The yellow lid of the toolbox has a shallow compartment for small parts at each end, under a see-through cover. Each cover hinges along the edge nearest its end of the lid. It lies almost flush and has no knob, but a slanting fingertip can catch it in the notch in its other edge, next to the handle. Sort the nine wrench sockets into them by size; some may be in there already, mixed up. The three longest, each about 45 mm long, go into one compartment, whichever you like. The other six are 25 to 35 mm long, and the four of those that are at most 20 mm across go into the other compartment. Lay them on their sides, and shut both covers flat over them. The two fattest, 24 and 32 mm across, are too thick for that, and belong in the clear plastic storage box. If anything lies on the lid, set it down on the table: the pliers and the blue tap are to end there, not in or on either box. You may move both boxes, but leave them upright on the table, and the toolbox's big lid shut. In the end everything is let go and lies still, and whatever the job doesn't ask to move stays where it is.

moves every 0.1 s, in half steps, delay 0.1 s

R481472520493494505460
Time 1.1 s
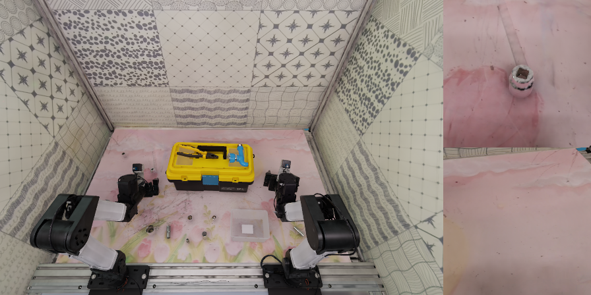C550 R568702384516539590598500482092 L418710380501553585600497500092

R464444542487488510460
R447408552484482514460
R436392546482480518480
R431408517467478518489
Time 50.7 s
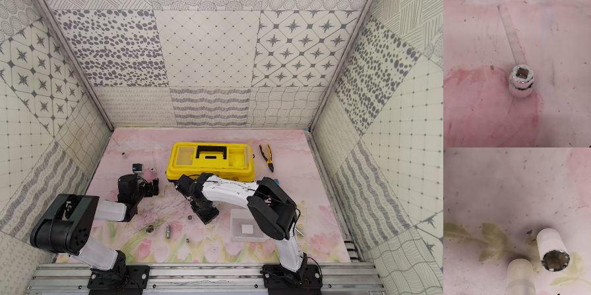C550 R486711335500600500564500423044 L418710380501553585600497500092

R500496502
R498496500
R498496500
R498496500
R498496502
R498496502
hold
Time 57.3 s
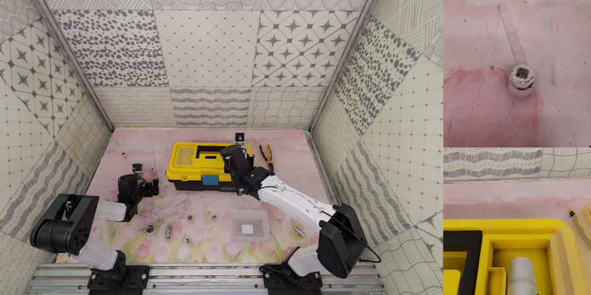C550 R518664380503550587600500496019 L418710380501553585600497500092

R498496500
R498498500
hold
hold
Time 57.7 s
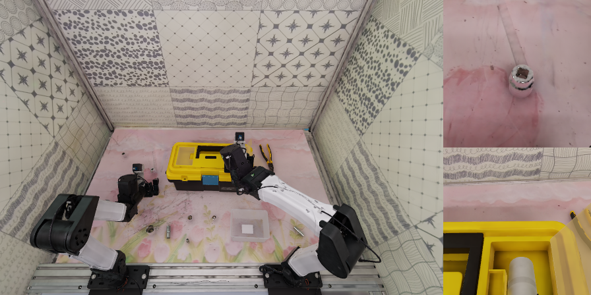C550 R518663380503549587600500496019 L418710380501553585600497500092

R498516500
R498530500
R498534500
R500544500
R500548498
R498548500
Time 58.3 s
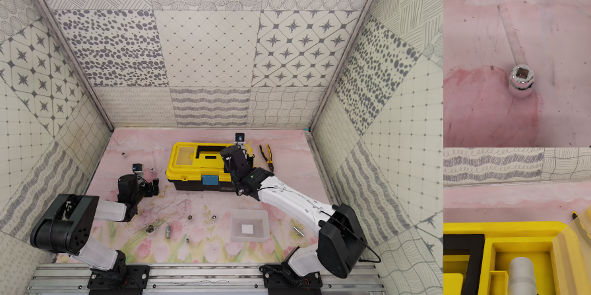C550 R518664381502548588600502496019 L418710380501553585600497500092

R498548500
R498548500
R498552500494500497490
R498552500493500495490
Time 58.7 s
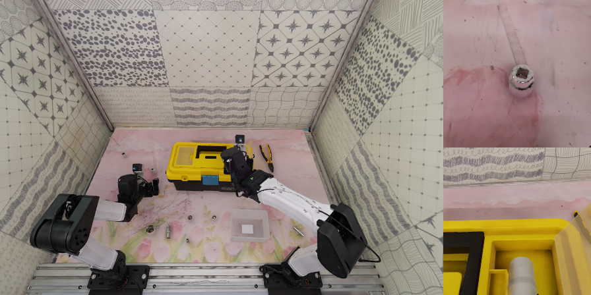C550 R518666381502547588600503496019 L418710380501553585600497500092

R498552500493500495490
R498550500493500495490
R498546498493500495490
R500542498493500495490
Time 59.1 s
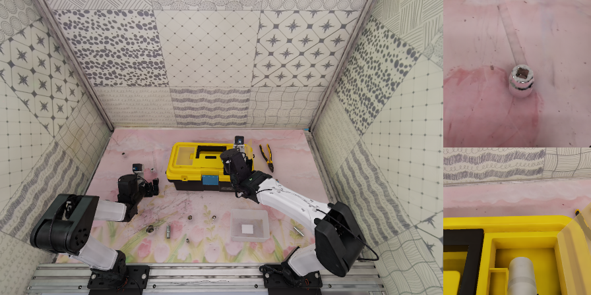C550 R517668381502547588600502496019 L418710380501553585600497500092

R501542496493500495490
R501540496495500495490
R501540496493500495490
R502536496495500495490
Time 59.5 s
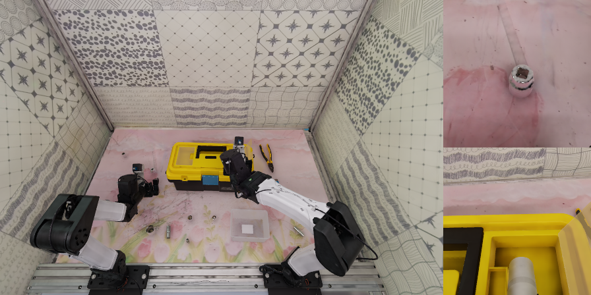C550 R517670381502548588600502496019 L418710380501553585600497500092

R502520498
R500508498
hold
hold
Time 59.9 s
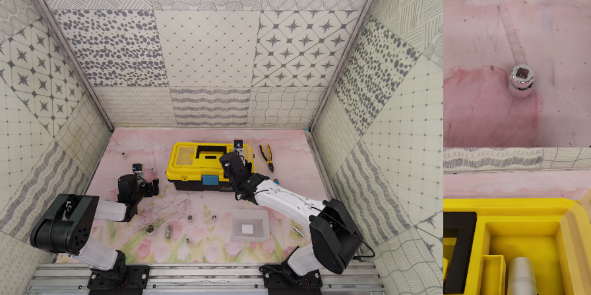C550 R517673381503550587600500496019 L418710380501553585600497500092

hold
hold
hold
R502500500498500500514
R500500500500500500510
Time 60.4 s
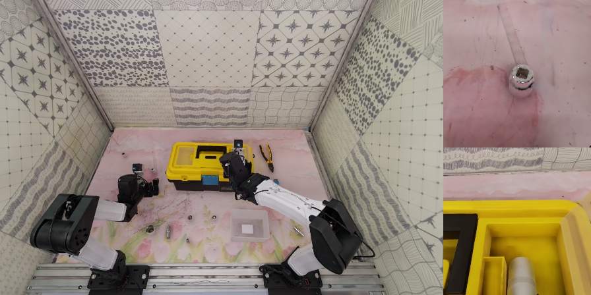C550 R517673381503549587600500496019 L418710380501553585600497500092

R500498500500500500508
hold
hold
hold
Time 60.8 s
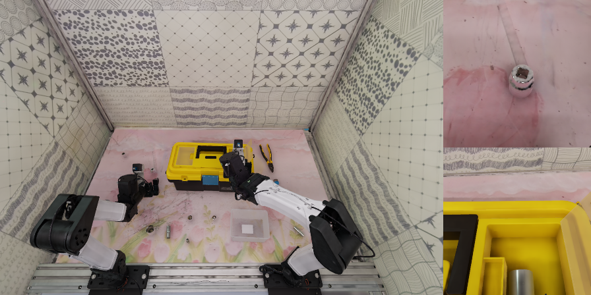C550 R517673381503549587600500496028 L418710380501553585600497500092

R501472496
R501444494
R515406510491492495500
R533378526483486490500
R555376529473474487510
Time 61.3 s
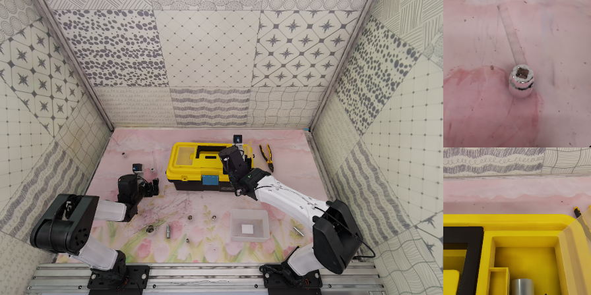C550 R518665383503550587600500497028 L418710380501553585600497500092

R570396521464466481510
R571458493455458476506
R566506472449454475500
R549538460450456478500
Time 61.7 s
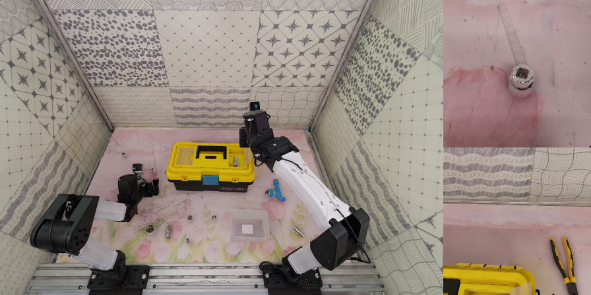C550 R532641390499555583600496504037 L418710380501553585600497500092

R545554451454458482500
R541556449461462487500
R549556446465464490500
R546560441471468492500
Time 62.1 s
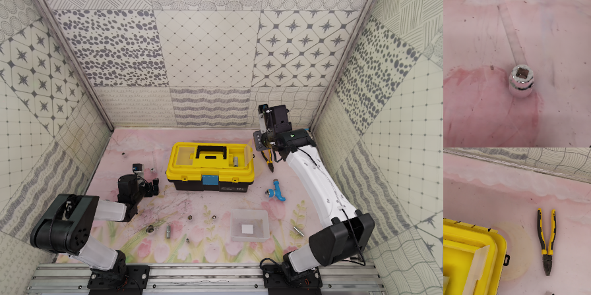C550 R543647386495571570598488519037 L418710380501553585600497500092

R541562435474470495500
R535562432476470497500
R530560435480472499500
R528562439482474502500
